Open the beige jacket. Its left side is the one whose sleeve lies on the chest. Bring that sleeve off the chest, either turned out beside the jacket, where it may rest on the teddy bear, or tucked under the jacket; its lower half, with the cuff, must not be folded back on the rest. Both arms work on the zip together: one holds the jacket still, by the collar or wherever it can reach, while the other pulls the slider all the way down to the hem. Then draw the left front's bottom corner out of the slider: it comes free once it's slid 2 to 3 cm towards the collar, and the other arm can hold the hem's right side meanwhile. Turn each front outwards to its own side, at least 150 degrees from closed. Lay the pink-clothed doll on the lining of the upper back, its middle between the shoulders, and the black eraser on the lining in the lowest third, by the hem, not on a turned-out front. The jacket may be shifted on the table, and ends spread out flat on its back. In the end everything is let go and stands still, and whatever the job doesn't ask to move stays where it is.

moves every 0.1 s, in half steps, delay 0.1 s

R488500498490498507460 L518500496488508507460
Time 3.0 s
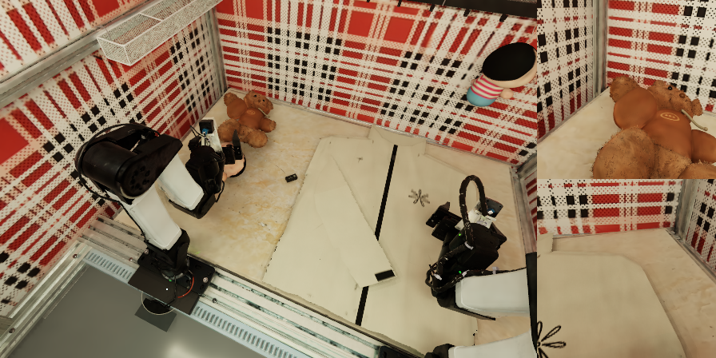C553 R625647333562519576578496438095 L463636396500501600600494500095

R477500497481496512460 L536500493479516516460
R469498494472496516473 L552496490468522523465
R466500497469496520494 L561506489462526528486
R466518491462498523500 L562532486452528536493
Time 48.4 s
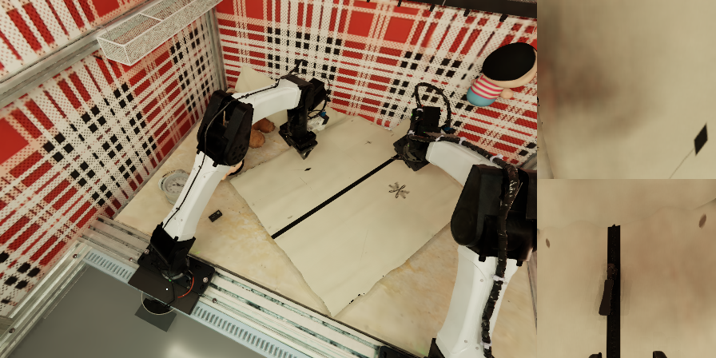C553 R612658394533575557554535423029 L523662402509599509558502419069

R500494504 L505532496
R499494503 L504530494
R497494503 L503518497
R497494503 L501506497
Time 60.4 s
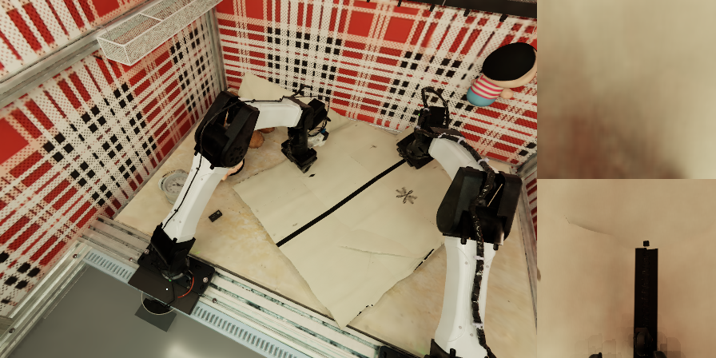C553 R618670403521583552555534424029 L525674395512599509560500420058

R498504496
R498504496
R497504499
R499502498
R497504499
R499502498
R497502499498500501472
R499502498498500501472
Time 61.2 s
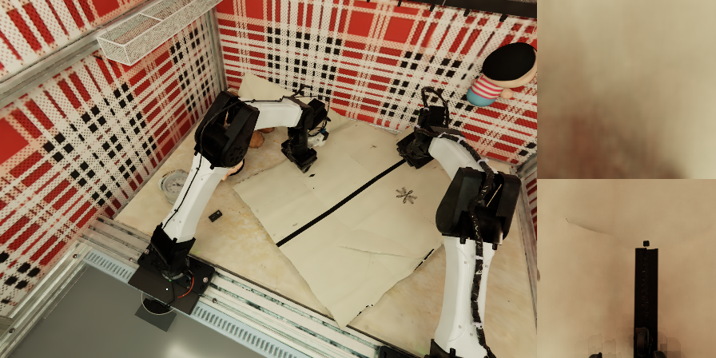C553 R619671403521584551555533423013 L525674395512599509560500420058

R498500501501500502488
R499494503502500499493
R499496503502500499493
R499496503502500499493
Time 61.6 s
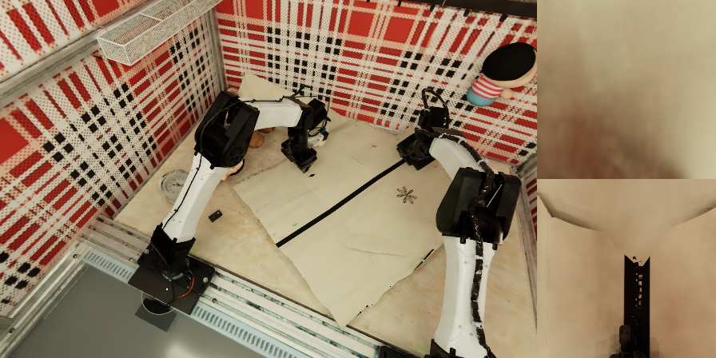C553 R619672403520584551554534423009 L525674395512599509560500420058

R499496503
R501496502
R501496502
R501496502
hold
R500496500
R500496500
hold
R485498491
R472500480
R452500464
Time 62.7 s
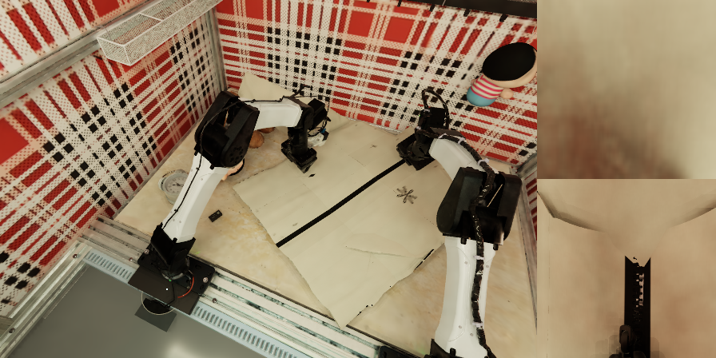C553 R619672402520583553554535424009 L525674395512599509560500420058

R430498454495498502493
R411496445492496506493
R392496442491492508493 L503502497498496496490
R400496456491490510493 L505502498498494495490
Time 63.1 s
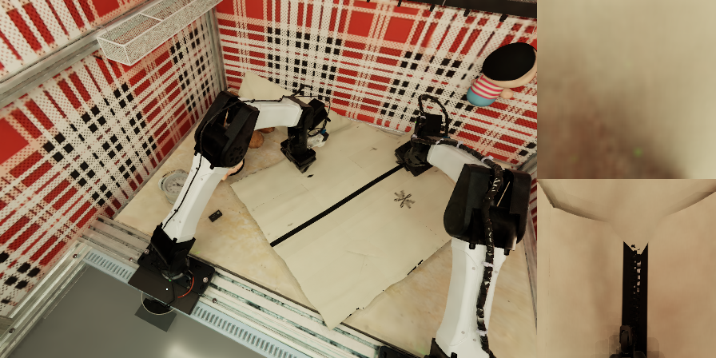C553 R615672395525582552552534422009 L524674395509599509557502418058

R389496457491488515493 L508502499498492495490
R390496454492488517493 L507502497498492495490
R405498463494488516493 L507502497498492495490
R400498456492488517493 L507502497498492495490
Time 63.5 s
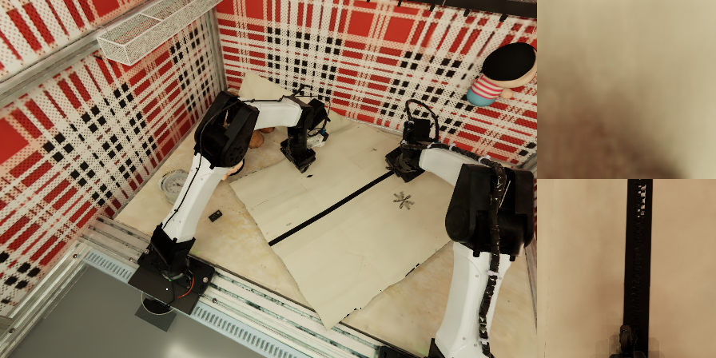C553 R606671390523583550553532422009 L524674395509599509557502418058

R399498454494490516493 L507502497498492495490
R411498460494490516493 L507502497498492495490
R406498456494492516493 L508502499498492495490
R406498454494492516493 L506502499498492495490
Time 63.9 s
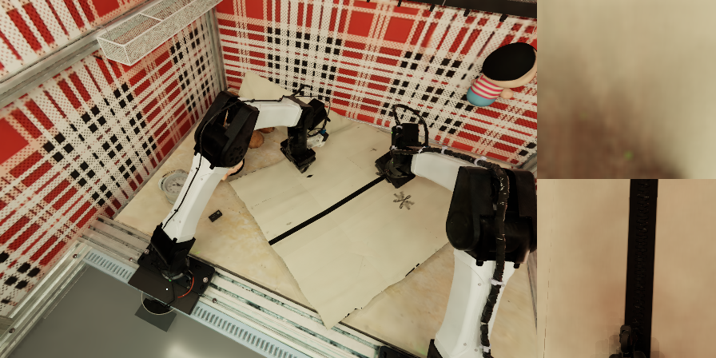C553 R595671384520585549554533422009 L524674395509599509557502418058

R417498460495492513493 L506502499498492495490
R413498455493492514493 L507502497498492495490
R411498451493494514493 L507502497498492495490
R423498459495494513493 L507502497498492495490
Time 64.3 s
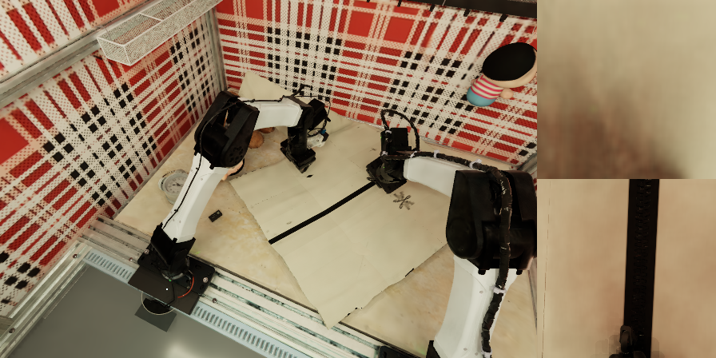C553 R586671378517586548554533423009 L524674395509599510557503418058

R418496453493494514493 L507502497497492493490
R415496450493494514493 L509502496497492493490
R427494458495494513493 L509502496497492493490
R423494453495494513493 L509502496497492493490
